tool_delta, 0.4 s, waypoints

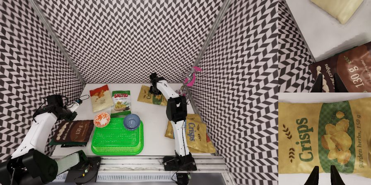R 142 705 568, 8 94 32, 96 1 -26, 18. L -476 630 322, -18 89 41, 82 37 -45, 19. Camera 793, -1 77 64, 100 1 0

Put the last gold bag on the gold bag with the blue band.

R492499548498496498501 L500500500500500500503
